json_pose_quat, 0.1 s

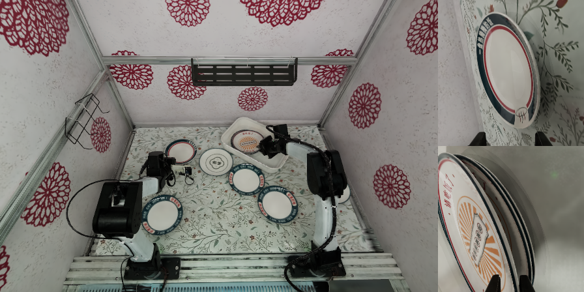R 541 -164 50, 53 42 -73, -58 -45 -68, 13. L 432 277 77, 80 -14 -58, -57 9 -81, 37. Camera -132 63 881, 64 -1 -77, -1 -100 0
{"right": {"position": [0.541, -0.164, 0.050], "rotation": [0.328, -0.837, 0.409, -0.158], "gripper": 0.013}, "left": {"position": [0.432, 0.277, 0.077], "rotation": [0.292, -0.575, 0.678, -0.353], "gripper": 0.037}}

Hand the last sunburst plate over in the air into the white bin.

{"right": {"position": [0.537, -0.167, 0.052], "rotation": [0.324, -0.837, 0.411, -0.157], "gripper": 0.012}, "left": {"position": [0.434, 0.277, 0.071], "rotation": [0.294, -0.573, 0.678, -0.353], "gripper": 0.038}}
